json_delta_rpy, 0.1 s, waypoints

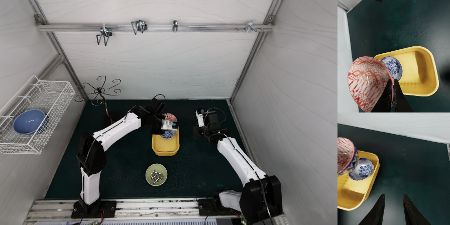R 352 -227 178, 67 16 -72, 22 -97 0, 37. L 360 -45 164, 23 -48 -85, -92 18 -35, 3. Camera -136 -46 883, 65 -2 -76, -2 -100 1

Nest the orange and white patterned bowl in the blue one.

{"right": {"position": {"x": 0.1, "y": -0.4, "z": -0.4}, "rotation": {"roll": 0.3, "pitch": -0.3, "yaw": -0.1}, "grip": 0.40}, "left": {"position": {"x": 6.1, "y": -1.7, "z": -57.1}, "rotation": {"roll": 3.7, "pitch": 1.6, "yaw": 2.0}, "grip": 0.00}}
